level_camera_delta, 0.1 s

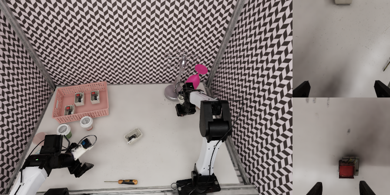R 223 832 578, -6 97 22, 98 2 18, 52. L -282 774 282, 48 80 36, 61 0 -79, 87. Camera 874, 0 76 65, 100 0 0

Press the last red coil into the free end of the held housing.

R505492513506503498499 L500500500500500500501
